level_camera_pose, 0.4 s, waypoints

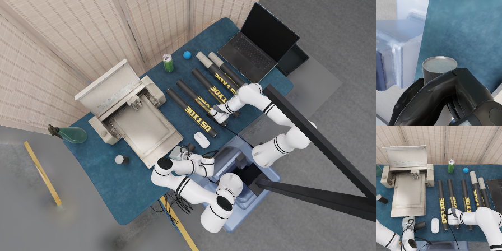R 306 1161 444, -30 85 42, 72 -9 69, 48, tips -27 92 121, -37 132 138, -36 83 85, -46 84 66, -63 80 59. L -17 1182 61, 45 89 -8, -76 43 49, 47, tips 7 91 121, 21 130 144, 23 80 81, 36 84 68, 53 80 60. Camera 1258, 0 98 20, 100 0 0
R577790361470585542572491569048t500500500i500500500m500500500r500500500l500500500 L496795265545589492424543549047t500500500i500500500m500500500r500500500l500500500

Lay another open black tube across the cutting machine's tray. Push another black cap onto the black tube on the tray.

R576790361466586539568494573024 L493793265544589492424542550023
